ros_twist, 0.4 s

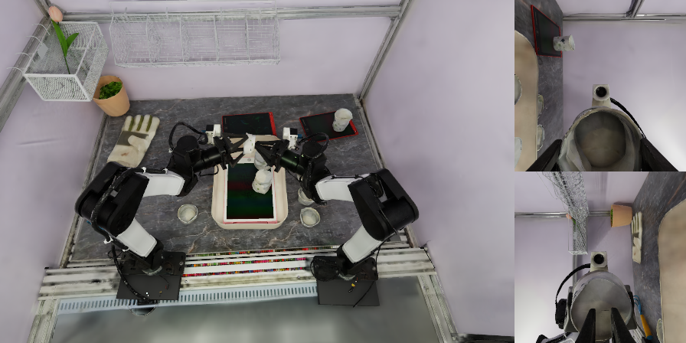R 330 -19 209, 48 88 -2, -2 -1 -100, 16. L 333 29 210, 48 -88 -3, 2 -3 100, 61. Camera -171 -7 916, 50 -1 -87, 2 -100 2

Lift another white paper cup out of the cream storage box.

right_twist: {linear: {x: -0.024, y: -0.040, z: -0.016}, angular: {x: -0.43, y: -0.16, z: 0.20}}
right_gripper: {position: 0.042}
left_twist: {linear: {x: 0.040, y: 0.101, z: -0.042}, angular: {x: 0.61, y: -0.01, z: -0.04}}
left_gripper: {position: 0.058}
